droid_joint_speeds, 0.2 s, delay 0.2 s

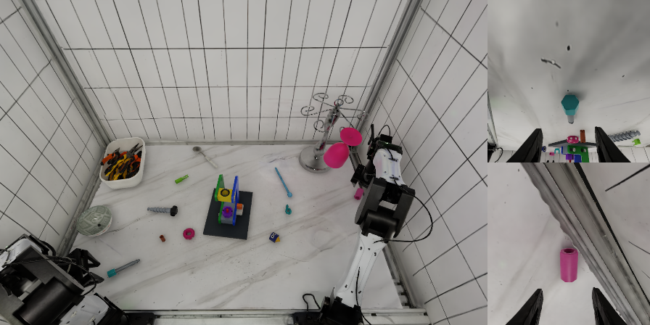R joints -26 133 117 -65 1 9, 444 -516 71, 14 -10 -99, -56 -83 0, 52. L joints 56 80 42 -65 22 -61, 140 396 62, 20 -38 -90, 88 47 -1, 50. Camera -126 -65 893, 65 0 -76, 0 -100 -1

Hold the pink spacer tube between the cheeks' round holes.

[-0.01, 0.07, -0.08, 0.16, 0.00, -0.01, 0.44, 0.00, 0.00, 0.00, 0.00, 0.00, 0.00, 0.47]
